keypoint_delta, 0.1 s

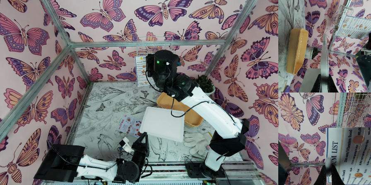R 48 299 468, -19 7 98, 6 100 -6, 8. L 25 577 189, 32 -2 95, -22 -97 6, 13. Camera 799, -1 77 63, 100 1 0

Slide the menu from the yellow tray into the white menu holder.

R484510507502513499501497500 L483515516527515490509491496
